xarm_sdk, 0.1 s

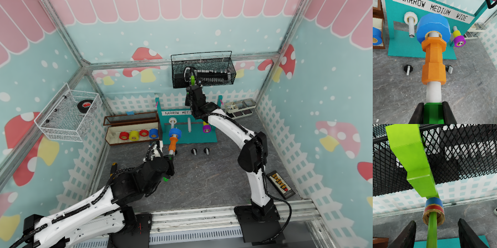R 553 -46 316, 94 -2 -35, -9 -98 -17, 51. L 207 97 257, 78 -36 -52, -19 -91 36, 21. Camera -96 34 852, 64 -3 -77, -7 -100 -1
right.set_servo_cartesian([552.9, -46.2, 315.8, -153.9, -67.0, -29.3])
right.set_gripper_position(468)
left.set_servo_cartesian([207.1, 97.1, 257.5, 145.0, -50.8, 17.1])
left.set_gripper_position(190)

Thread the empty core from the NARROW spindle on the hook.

right.set_servo_cartesian([521.6, -50.2, 332.8, -152.0, -67.4, -31.1])
left.set_servo_cartesian([198.8, 58.5, 256.1, 141.2, -50.4, 28.0])
left.set_gripper_position(0)
